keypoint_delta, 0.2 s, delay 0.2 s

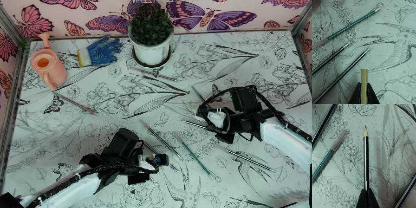R 172 840 299, -51 84 19, 33 -2 94, 6. L -14 841 166, 67 74 8, 7 4 -100, 8. Camera 893, -1 91 42, 100 1 0

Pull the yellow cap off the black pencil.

R497500499494494500489496489 L502498499501498495503501479
